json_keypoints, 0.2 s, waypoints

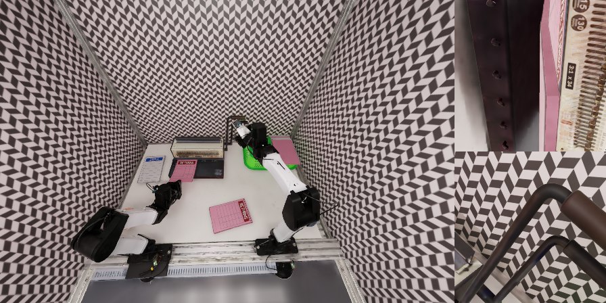R 485 -157 335, 88 37 -29, 47 -76 45, 55. L 338 200 91, 91 -17 -38, 39 -1 92, 2. Camera -126 -61 883, 65 -3 -76, -5 -100 0
{"right": {"points": [378.9, -201.7, 369.5, 467.3, -128.6, 318.0, 502.3, -185.4, 351.7]}, "left": {"points": [228.9, 220.1, 136.9, 342.2, 199.8, 101.0, 333.4, 200.1, 80.3]}}

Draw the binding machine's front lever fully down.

{"right": {"points": [464.5, -202.2, 387.1, 553.0, -150.8, 314.2, 581.1, -155.4, 383.5]}, "left": {"points": [226.3, 220.1, 134.8, 337.7, 195.9, 95.8, 329.6, 196.4, 77.5]}}
